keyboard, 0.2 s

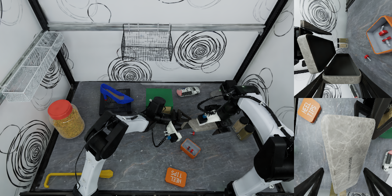R 304 683 414, -28 96 4, -27 -12 96, 93. L 198 717 441, 96 26 -5, -27 96 -6, 69. Camera 861, 1 76 64, 100 -1 0

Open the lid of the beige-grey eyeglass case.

R> d12 r29 w7 i3 e3 l2 L> x41
